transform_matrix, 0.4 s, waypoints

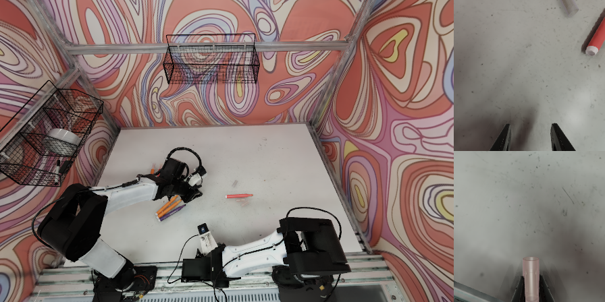R 74 13 15, 46 17 -87, 37 -93 1, 14. L 308 75 40, 29 -49 -82, -82 -57 5, 35. Camera -86 -45 792, 63 -2 -78, -4 -100 -1
right matrix: 0.804 0.373 0.463 0.074 0.330 -0.928 0.174 0.013 0.495 0.013 -0.869 0.015; gripper: 0.014
left matrix: 0.489 -0.822 0.292 0.308 -0.658 -0.568 -0.495 0.075 0.572 0.050 -0.819 0.040; gripper: 0.035

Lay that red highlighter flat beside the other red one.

right matrix: 0.804 0.373 0.464 0.074 0.331 -0.928 0.173 0.013 0.495 0.015 -0.869 0.015; gripper: 0.000
left matrix: 0.243 -0.951 0.193 0.310 -0.719 -0.310 -0.623 0.003 0.652 0.013 -0.758 0.061; gripper: 0.036
